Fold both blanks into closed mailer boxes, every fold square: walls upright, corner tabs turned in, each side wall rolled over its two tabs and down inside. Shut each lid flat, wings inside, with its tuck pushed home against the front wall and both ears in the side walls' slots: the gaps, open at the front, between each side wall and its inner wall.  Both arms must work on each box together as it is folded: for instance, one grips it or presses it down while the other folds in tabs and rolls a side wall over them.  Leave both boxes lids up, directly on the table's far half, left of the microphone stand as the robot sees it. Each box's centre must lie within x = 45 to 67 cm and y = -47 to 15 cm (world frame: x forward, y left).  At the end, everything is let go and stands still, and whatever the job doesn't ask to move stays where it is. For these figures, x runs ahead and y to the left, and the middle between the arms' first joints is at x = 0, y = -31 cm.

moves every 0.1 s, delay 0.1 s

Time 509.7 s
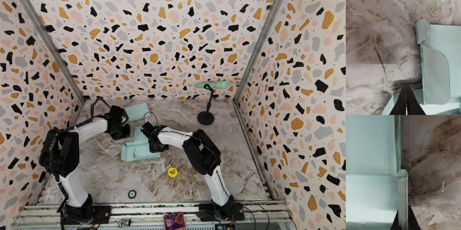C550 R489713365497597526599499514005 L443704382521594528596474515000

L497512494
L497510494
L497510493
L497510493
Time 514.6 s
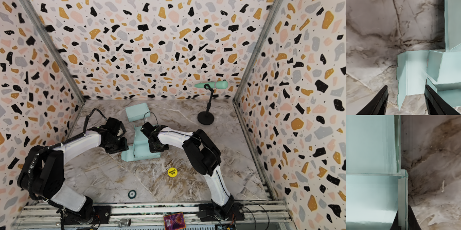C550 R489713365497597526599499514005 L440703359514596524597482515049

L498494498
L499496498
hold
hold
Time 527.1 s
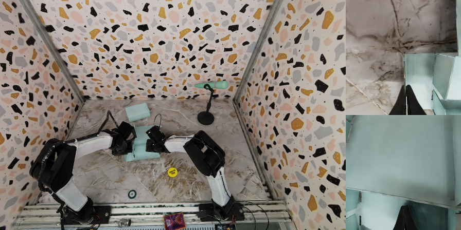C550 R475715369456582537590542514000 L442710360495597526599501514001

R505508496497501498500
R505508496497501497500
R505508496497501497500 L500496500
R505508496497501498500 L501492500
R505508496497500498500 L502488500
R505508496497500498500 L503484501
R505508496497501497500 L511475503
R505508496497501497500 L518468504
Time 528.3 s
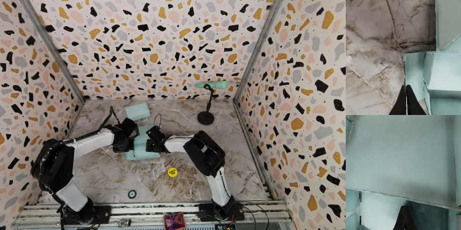C550 R475715370456582538590542514000 L445703360491596525599505514001

R505508496497501498500 L523489504501500496500
R505508496497501497500 L526491505501500496500
R505508496497501497500 L528492505501500495500
R505508496497501498500 L530494506501500494500
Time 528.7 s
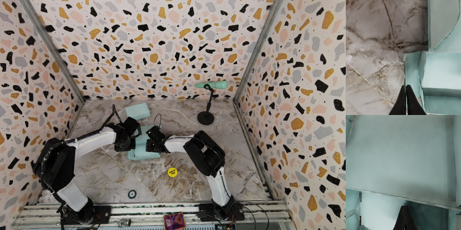C550 R475715370456582538590542514000 L447701361489596525599508514001

R505508496497500498500 L527495505501500493500
R505508496497500498500 L523498505501500493500
R505508496497501498500 L519500504501500493500
R505508496497501497500 L517501504501500494500
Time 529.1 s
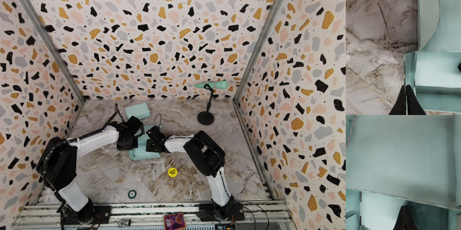C550 R475715370456582538590542514000 L450700361489596525599508514001

R505508496497501497500 L517501504501500494514
R505508496497501498500 L517501504501500494512
R505508496497500498500 L514500504501500495508
R505508496497500498500 L504495504501499497500
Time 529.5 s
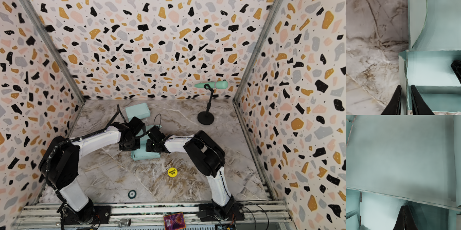C550 R475715370456582538590542514000 L455702361494597524599503513013

R505508496497501498500 L499492504
R505508496497501498500 L497493504
R505508496497501498500 L497494502502500501512
R505508496497501497500 L496496501501500501512
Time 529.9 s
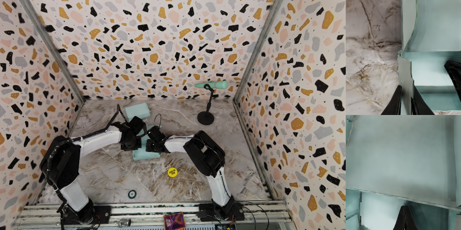C550 R475715370456582538590542514000 L456701362496597525599501514018

R505508496497501498500 L496496500501500501506
R505508496497501498500 L496496500
R505508496497501498500 L496496500
R505508496497501498500 L496497500
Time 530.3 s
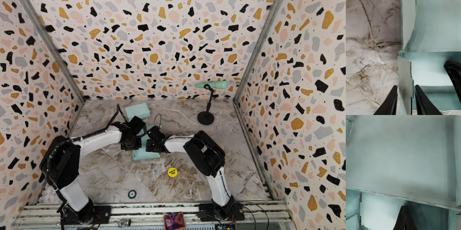C550 R475715370456582538590542514000 L456701362496597525599500514024

R505508496497501498500 L496485500
R505508496497501498500 L496474499
R505508496497501498500 L496471500
R505508496497501498500 L496475499
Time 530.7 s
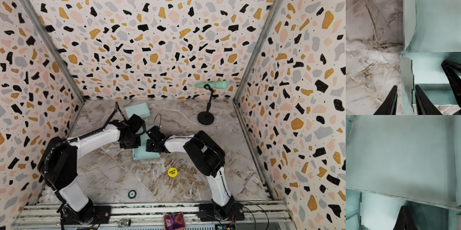C550 R475715370456582538590542514000 L455694363497596527599499514024

R505508496497501497500 L495489495
R505508496497501497500 L496499494497501503500
R505508496497501498500 L485500494498501502506
R505508496497500498500 L476497495499501502506
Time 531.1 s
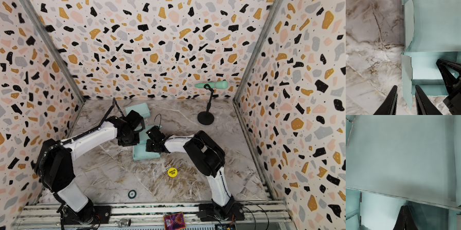C550 R475715370456582538590542514000 L454690362496596526599500514026

R505508496497500498500 L476497495
R505508496497501498500 L479501492498501501507
R505508496497501497500 L484508491497502502507
R505508496497501497500 L490513491496502502500
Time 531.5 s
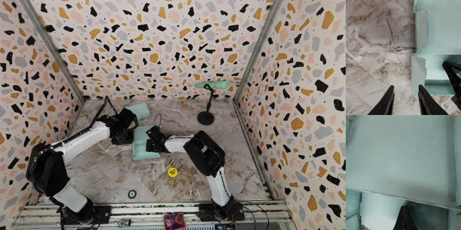C550 R475715370456582538590542514000 L447687362495596529599500516036

R505508496497501498500 L495515493496502501500
R505508496497501498500 L500517495497502500500
R505508496497500498500 L501519496498502500500
R505508496497501498500 L502520497
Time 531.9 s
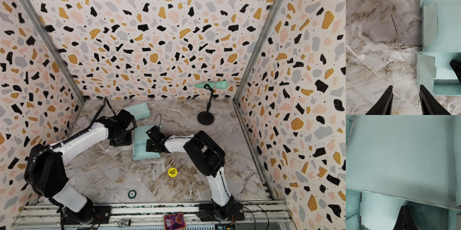C550 R475715370456582538590542514000 L445690361494596527599502515036

R505508496497501497500 L502516498
R505508496497501497500 L503515499
R505508496497501498500 L503516499
R505508496497500498500 L503518498
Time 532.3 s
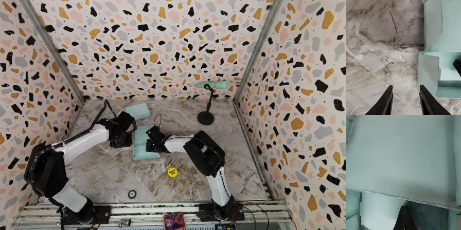C550 R475715370456582538590542514000 L445692361494596527599501515036

R505508496497500498500 L503519498
R505508496497501497500 L503516498
R505508496497501497500 L503514498
R505508496497501498500 L502513498
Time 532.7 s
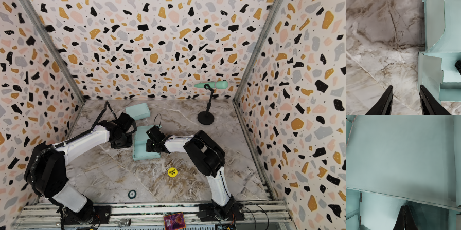C550 R475715370456582538590542514000 L445694361495596528599501515036

R505508496497501498500 L502513497497501500500
R505508496497500498500 L502513497497501500500
R505508496497501498500 L502511497497501500500
R505508496497501497500 L502509498
